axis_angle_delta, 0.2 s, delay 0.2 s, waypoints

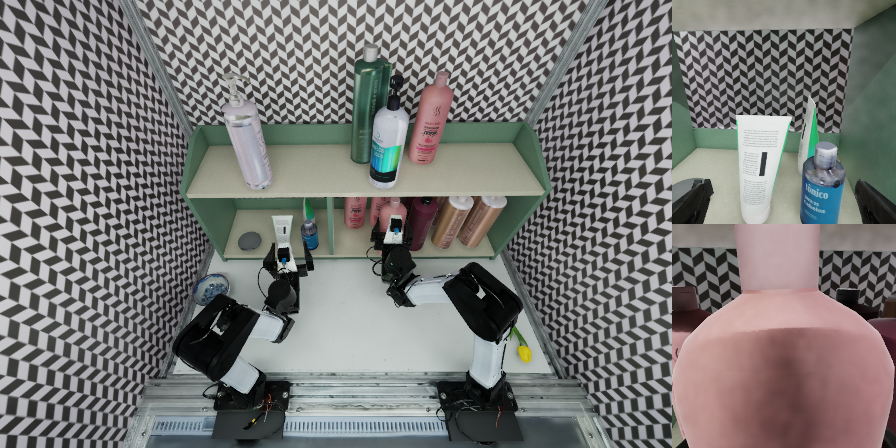R 449 -102 217, 99 -11 10, -11 -99 2, 79. L 364 216 206, 99 9 12, 9 -100 1, 94. Camera -110 65 899, 63 1 -78, 0 -100 -1

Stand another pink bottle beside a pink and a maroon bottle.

right position: 4.5 0.3 -1.9; rotation: 0.59 -0.57 0.57 1.9; gripper: 4.0
left position: 0.0 0.0 0.0; rotation: 0.88 -0.08 0.48 0.3; gripper: 9.4
